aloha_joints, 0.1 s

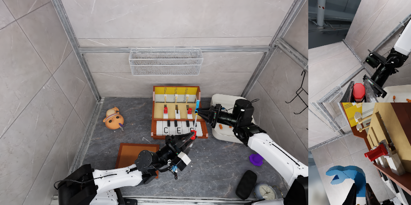R joints 15 84 63 7 -51 100, 374 -75 307, 40 90 -15, -39 2 -92, 15. L joints -57 72 31 73 5 45, 187 -15 385, 38 -76 53, -42 -66 -62, 16. Camera -102 92 877, 67 7 -73, 8 -100 -2
[-1.001, 1.262, 0.540, 1.275, 0.086, 0.788, 0.17, 0.258, 1.468, 1.097, 0.125, -0.885, 1.753, 0.16]

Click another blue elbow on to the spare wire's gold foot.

[-1.001, 1.262, 0.540, 1.275, 0.086, 0.788, 0.00, 0.260, 1.460, 1.095, 0.144, -0.877, 1.763, 0.00]
